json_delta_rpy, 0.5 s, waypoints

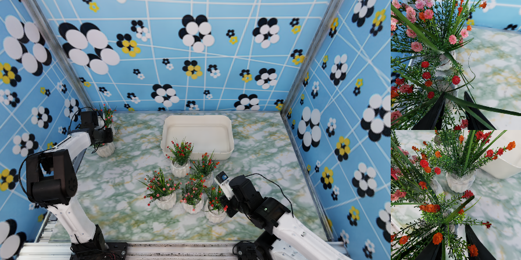R 179 -161 113, 50 39 -77, 62 -78 1, 34. L 479 385 111, 61 10 -78, 17 -99 0, 34. Camera -121 -57 882, 64 1 -77, 1 -100 -1

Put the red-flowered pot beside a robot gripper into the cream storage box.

{"right": {"position": {"x": 0.2, "y": 0.2, "z": 0.5}, "grip": 0.36}, "left": {"position": {"x": -0.4, "y": 0.8, "z": -28.8}, "rotation": {"roll": 0.0, "pitch": 0.0, "yaw": -0.3}, "grip": 0.35}}
